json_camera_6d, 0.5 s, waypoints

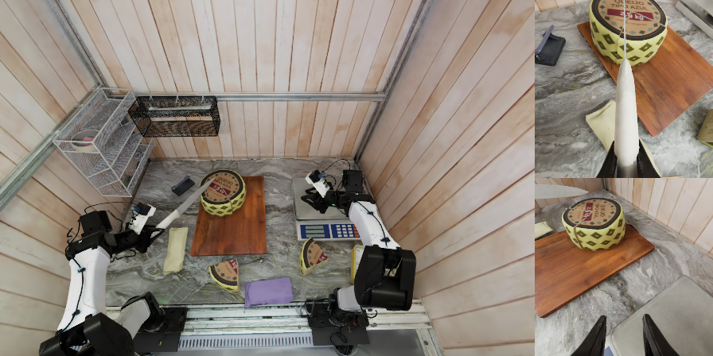R 148 65 843, -72 -5 69, 56 -63 53, 31. L -376 182 776, 47 -7 88, 85 33 -42, 15. Camera 890, 0 -63 -77
{"right": {"position": [0.148, 0.065, 0.843], "rotation": [-0.411, -0.772, -0.484, 0.560, -0.633, 0.534], "gripper": 0.031}, "left": {"position": [-0.376, 0.182, 0.776], "rotation": [0.257, -0.943, -0.213, 0.846, 0.326, -0.422], "gripper": 0.015}}

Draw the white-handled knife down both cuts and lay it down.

{"right": {"position": [0.148, 0.065, 0.843], "rotation": [-0.411, -0.773, -0.483, 0.561, -0.633, 0.533], "gripper": 0.030}, "left": {"position": [-0.409, 0.136, 0.776], "rotation": [0.415, -0.816, -0.403, 0.667, 0.574, -0.475], "gripper": 0.000}}
